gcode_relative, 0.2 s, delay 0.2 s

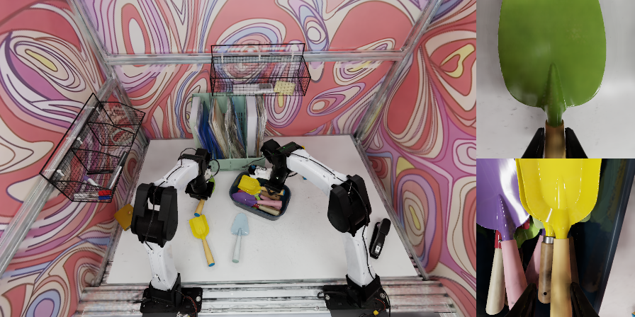R 378 -64 79, 4 11 -99, 92 -40 -1, 33. L 357 225 51, 1 0 -100, -20 -98 0, 19. Camera -102 69 872, 63 1 -78, -1 -100 -2

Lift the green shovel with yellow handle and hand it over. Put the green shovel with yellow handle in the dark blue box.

T1 G91 G1 X-22.8 Y-0.6 Z23.1 A6.2 B-4.0 C-2.8 S46.5
T2 G91 G1 X-6.8 Y-21.7 Z22.8 A-0.6 B-0.2 C7.9 S5.3
